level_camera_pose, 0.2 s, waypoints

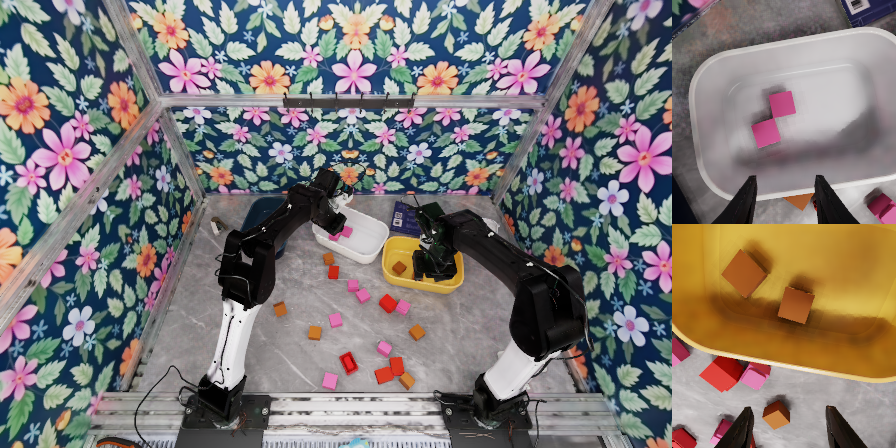R 251 757 459, -3 100 8, 100 3 -2, 52. L -2 754 645, 30 88 37, 76 2 -65, 45. Camera 875, 0 76 65, 100 0 0
R563689365497600508600503498052 L499688411530588537576502435045

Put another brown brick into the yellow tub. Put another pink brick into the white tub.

R560689352498600504597501524052 L503686399537589528557502418045
